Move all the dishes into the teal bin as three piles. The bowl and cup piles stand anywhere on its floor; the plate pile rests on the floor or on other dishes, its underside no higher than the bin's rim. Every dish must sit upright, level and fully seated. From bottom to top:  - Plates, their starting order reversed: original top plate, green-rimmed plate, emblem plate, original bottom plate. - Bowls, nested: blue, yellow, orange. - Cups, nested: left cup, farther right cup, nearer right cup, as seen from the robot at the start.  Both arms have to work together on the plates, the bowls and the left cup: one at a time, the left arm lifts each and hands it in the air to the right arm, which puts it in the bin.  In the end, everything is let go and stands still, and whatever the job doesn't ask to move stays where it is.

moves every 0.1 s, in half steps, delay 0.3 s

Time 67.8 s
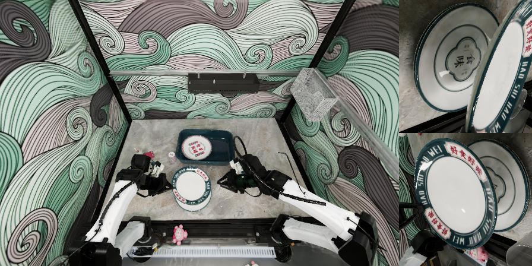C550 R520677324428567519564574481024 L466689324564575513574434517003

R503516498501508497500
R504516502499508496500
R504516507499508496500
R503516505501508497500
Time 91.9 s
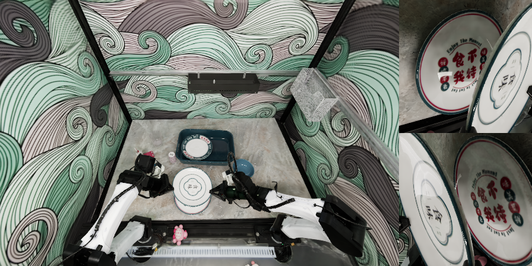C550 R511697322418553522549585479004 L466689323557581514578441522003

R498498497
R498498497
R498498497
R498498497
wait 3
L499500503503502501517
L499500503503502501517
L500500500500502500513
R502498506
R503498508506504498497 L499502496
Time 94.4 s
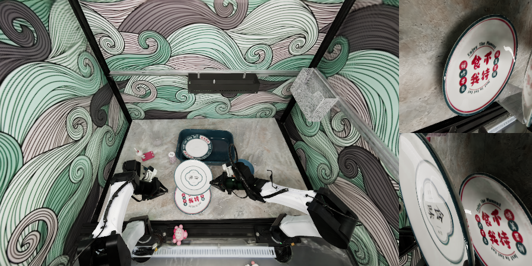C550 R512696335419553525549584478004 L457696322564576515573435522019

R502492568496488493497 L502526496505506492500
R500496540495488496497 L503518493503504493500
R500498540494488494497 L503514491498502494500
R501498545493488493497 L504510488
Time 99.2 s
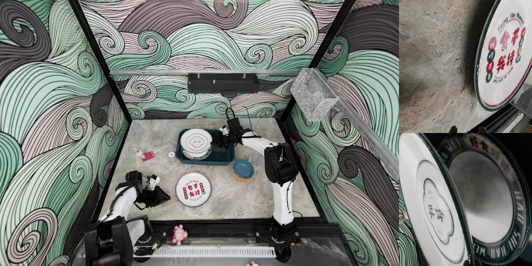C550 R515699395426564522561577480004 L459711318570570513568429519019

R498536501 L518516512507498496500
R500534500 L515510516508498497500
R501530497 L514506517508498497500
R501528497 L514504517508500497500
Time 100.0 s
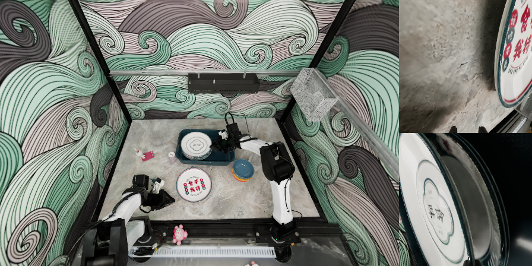C550 R515707396426564523561577481004 L464716317571569514566428520019

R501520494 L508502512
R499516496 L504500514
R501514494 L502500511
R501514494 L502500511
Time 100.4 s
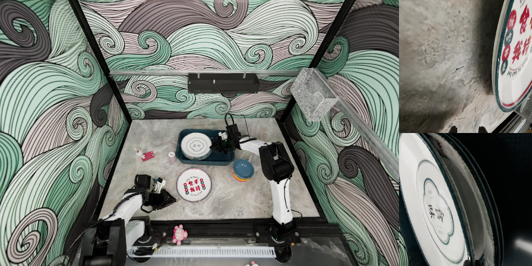C550 R515709396426563523561577482004 L465717318571569514566427519019

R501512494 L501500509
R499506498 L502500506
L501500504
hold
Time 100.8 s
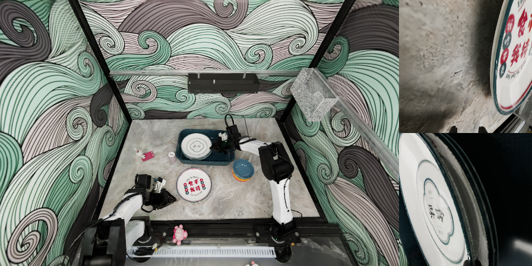C550 R515711396426563523561577482004 L466717319572568515566427519019

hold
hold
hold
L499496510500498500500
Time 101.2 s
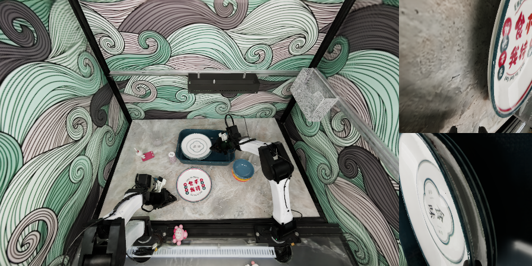C550 R515711396426563523560578482004 L466717320572568516566427518019

L497492521500496500500
L494482542501492502500
L492472558503490501500
L491468563508490502500
L497482554506492501500
L502494544504492502500
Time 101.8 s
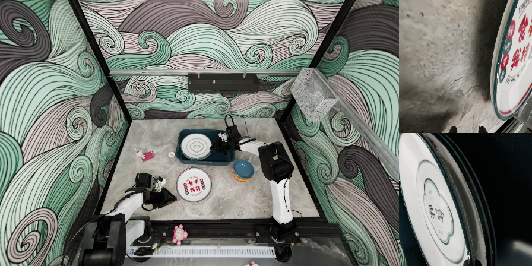C550 R515711396426563523560578482004 L466717320572568515565427520019

L506500542504492502500
L504496538507494503500
L503496534507494503500
L505498530507496503500
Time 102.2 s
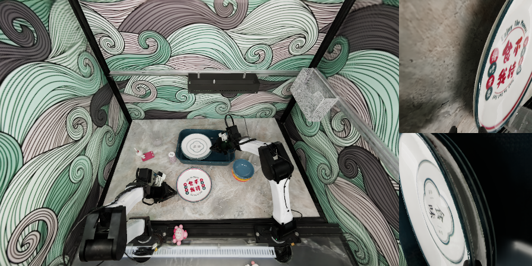C550 R515711396426563523560578482004 L466715327572568517564427522019

L508502526507496503500
L506504524507496503500
L507506522505496504500
L504508517503496505500
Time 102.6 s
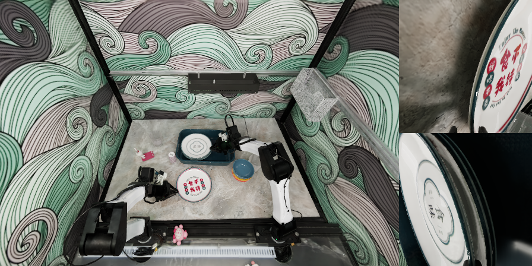C550 R515711396426563523560578482004 L468716329572567518564426523019

L500506512503496505500
L495504510502496503500
L495504510502496503500
L495502508
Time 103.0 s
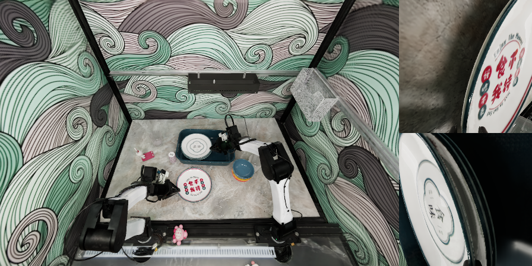C550 R515711396426563523560578482004 L469717331572567519564426522019

L495502508
L494502506
L496500505
hold
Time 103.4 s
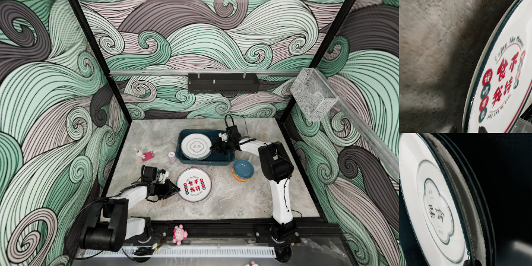C550 R515711396426563523561578482004 L469717332571568520564426522019

hold
hold
hold
R500500500500500500514 L500498500500500500480
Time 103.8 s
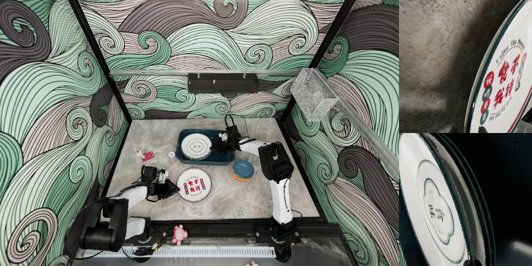C550 R515711396426563523561577482004 L469717332570568521565427522019

R500500500501500502508 L501498502500500500480
R500498500501500502505 L500498500500500500494
R503502498
hold
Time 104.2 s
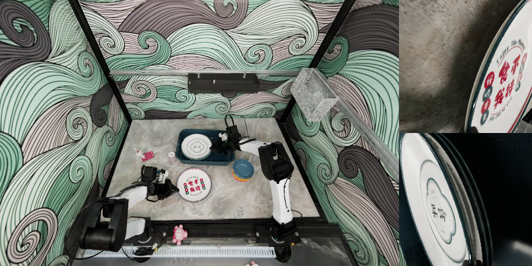C550 R515711396426563523560578482010 L469717332570568521564427522005

hold
hold
R509492496
R519484492
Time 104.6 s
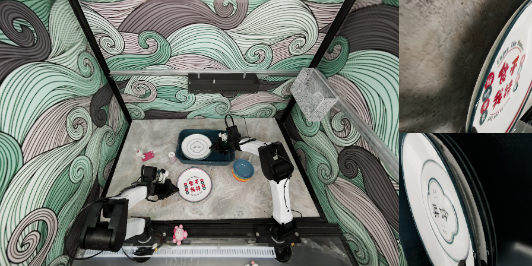C550 R515711396426563523560578483011 L469717332571568521564426522004

R525466491 L499494498
R531448489 L499484496
R531408489 L499458496502500499496
R524374489 L499438496502500496496
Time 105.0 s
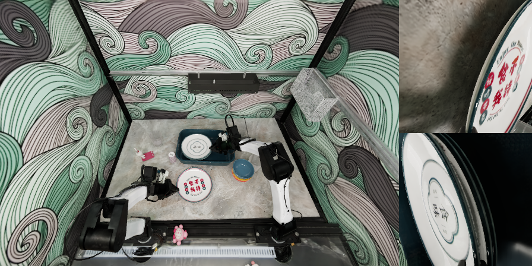C550 R516711396425562523560578483011 L469717332571568521564426522004

R523354461504496499514 L501408497502502492496
R525350436506494501514 L508382502502504489496
R533388412502494499508 L509390503503504486496
R535434400 L511410498500504486496
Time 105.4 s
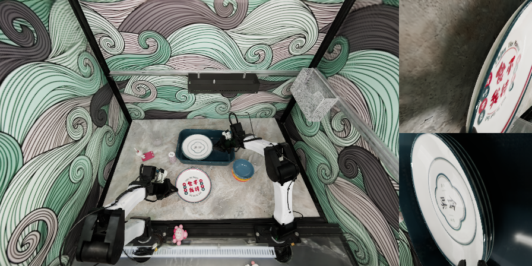C550 R520703394427564523561577479014 L468712331568570521566428523004

R534474399493496497500 L511432491497504485496
R526490426493496497500 L512448492497504485496
R522482431 L514448500503504483496
R521470429 L516450506505504482496
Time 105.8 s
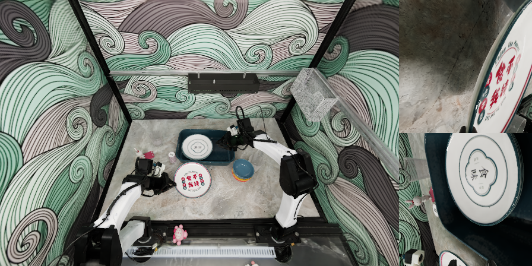C550 R525685383427563525561577482025 L467698332568570522566428522004

R524468413502498499500 L515448509508504483496
R517468434 L517452511510504482496
R507472433 L517456511510504482496
R502484427 L517462511510504482496
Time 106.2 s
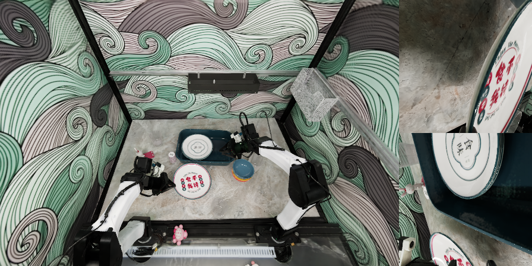C550 R528685371427565522562576479025 L467696330568571519567430525004

R499490410497498495500 L518462512510504482496
R497484433 L517462515512504482496
R490484437 L518462517512504482496
R487496432497504495500 L517466515511504483496
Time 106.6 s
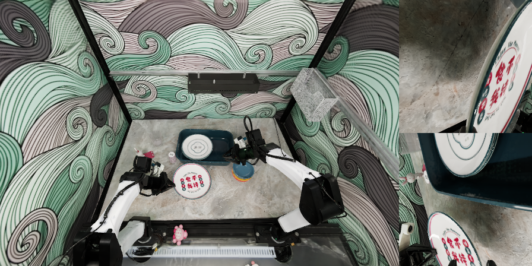C550 R530682360427565522562576480025 L467695329568571519567430526004

R481502417496504493500 L515472512510504486496
R485492441499504496500 L512482507507504488496
R487490454501506497500 L507490503503502493496
R488496463501508497500 L504496502
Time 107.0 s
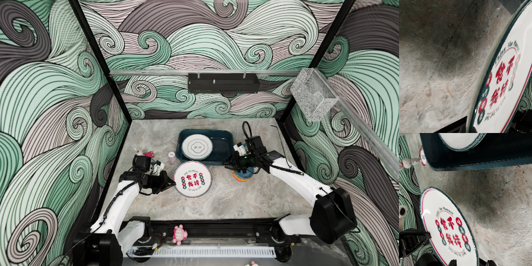C550 R528681348427566520563575481025 L468692331571568520564427523004

R485500459498506497500
R488496467501506497500
R490492478503508498500
R494494483503506498500
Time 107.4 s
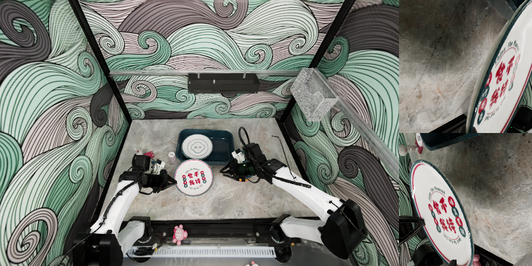C550 R525680338428567519564574480025 L469690331574564521561423521004

R494494487503506498500
R495492492504506499500
R493494490
R495492489
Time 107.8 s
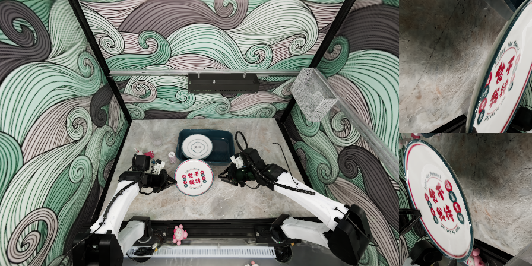C550 R523680333429568519565573479025 L469690332574564521561423520004

R495492492
R496490498
R498492501
R499492506
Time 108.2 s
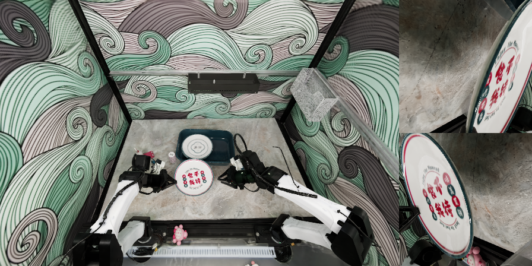C550 R522681330430568519565573478025 L469690332574564521561423521004

R499492506
R498490504
R499490503
R499492503
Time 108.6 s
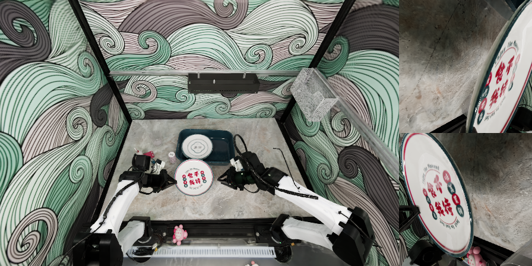C550 R522681329430568520565573478025 L469690332574564521561423521004

R499492503
R499496503
hold
hold
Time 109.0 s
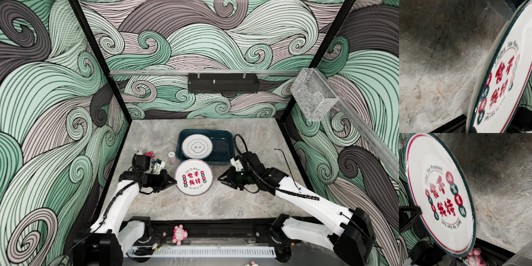C550 R522680330430568522564573479025 L469690332574564521561423521004

R492508503
R484520505501498504500
R477534508502500506500
R474544508500500507500
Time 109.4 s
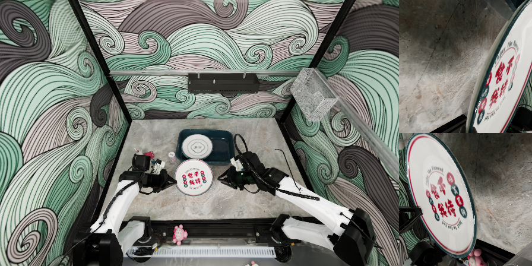C550 R521680330430568522564574479025 L469690332574564521561423521004

R472538509500500507500
R474526512503500508500
R482512512503500508500
R483510511
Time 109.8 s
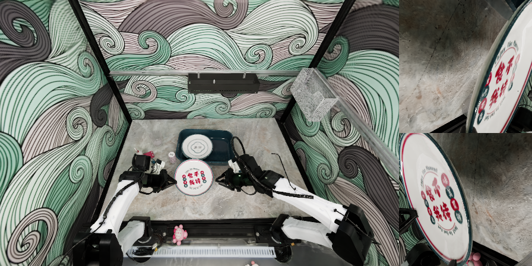C550 R519685330428566522563575480025 L469690332574564521561424521004

R485512510
R484518505
R488518503
R488516503
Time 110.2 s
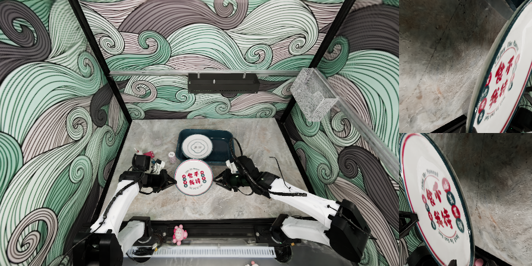C550 R516687331426563523560577481025 L469690332574564521561424521004

R487516506
R489516505
R493512504
R495508503
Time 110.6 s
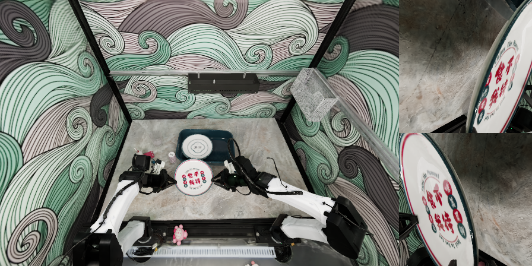C550 R514688332426563523560578481025 L469690332574564521561424521004

R497508502
R498508501
R498510501
R498508501
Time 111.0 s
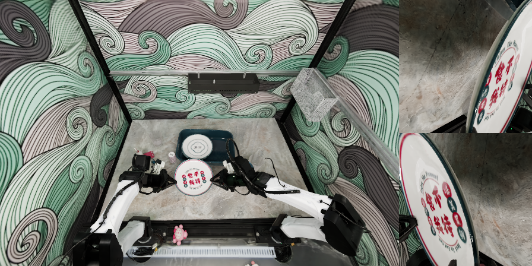C550 R513689332426563523560578481025 L469690332574565521561424521004

R500506500
hold
hold
hold
